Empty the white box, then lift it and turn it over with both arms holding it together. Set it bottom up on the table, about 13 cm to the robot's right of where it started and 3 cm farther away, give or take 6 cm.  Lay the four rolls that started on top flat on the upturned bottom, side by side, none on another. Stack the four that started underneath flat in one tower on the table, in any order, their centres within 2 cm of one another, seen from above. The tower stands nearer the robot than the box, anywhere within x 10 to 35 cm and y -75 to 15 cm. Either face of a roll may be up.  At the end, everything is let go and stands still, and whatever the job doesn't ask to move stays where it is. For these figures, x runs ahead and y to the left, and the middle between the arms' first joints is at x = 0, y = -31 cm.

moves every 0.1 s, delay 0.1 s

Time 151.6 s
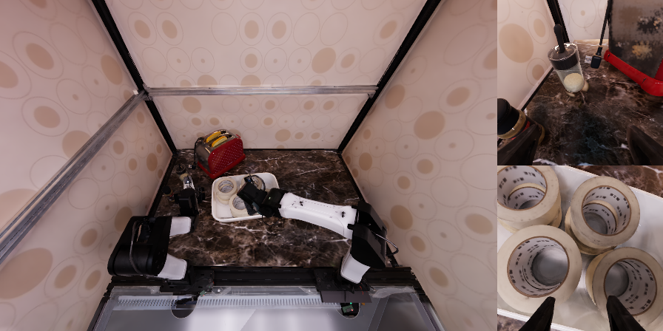C550 R502667336485583553590490542048 L426676360464538585593520530091

R430511476486491502500
R456508481489494500500
R481506486493497499500
R501503492495500498500
R503500497497501498500
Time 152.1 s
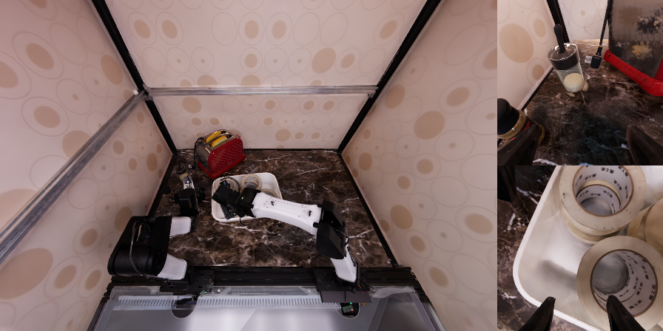C550 R481670330477588541586498552048 L426676360464538585593520530091

R502499498
hold
hold
hold
hold
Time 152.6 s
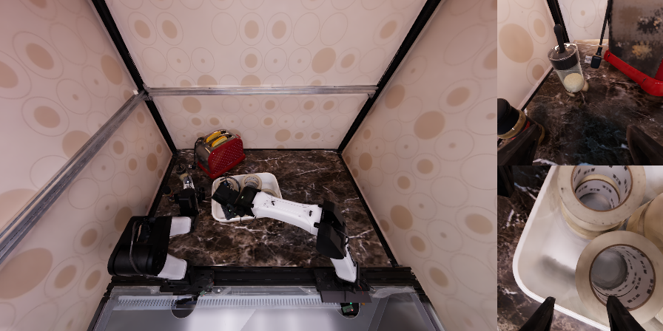C550 R482670329479589540586498551048 L426676360464538585593520530091

R500502501
hold
hold
hold
hold
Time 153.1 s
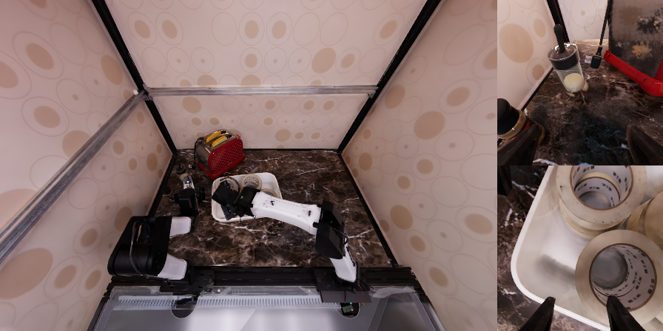C550 R482670329479590539586498551048 L426676360464538585593520530091

R499507505
R499514511
R496526515
R493534519
R493534518
R493531514
R495519507
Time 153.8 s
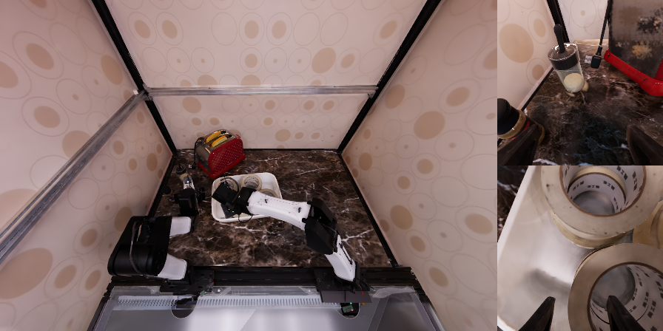C550 R480678334480590539587498550048 L426676360464538585593520530091

R496509504
R498504501
R500504501
R501505500
R501505500
